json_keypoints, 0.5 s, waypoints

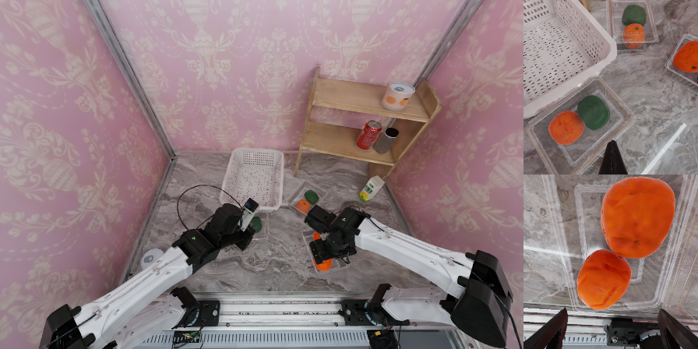R 157 -166 105, 2 -10 -100, 21 -97 10, 85. L 233 106 165, 54 -47 -70, -65 -76 1, 0. Camera -53 66 798, 63 0 -77, 0 -100 0
{"right": {"points": [154.6, -154.8, 224.1, 145.4, -115.5, 99.5, 167.6, -217.5, 109.8]}, "left": {"points": [168.5, 162.7, 249.1, 226.4, 98.4, 165.4, 239.4, 113.6, 165.1]}}

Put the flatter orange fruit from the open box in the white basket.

{"right": {"points": [157.5, -170.5, 149.5, 148.4, -131.4, 25.1, 170.5, -232.2, 35.0]}, "left": {"points": [168.7, 162.6, 249.3, 226.4, 98.4, 165.4, 239.4, 113.6, 165.1]}}
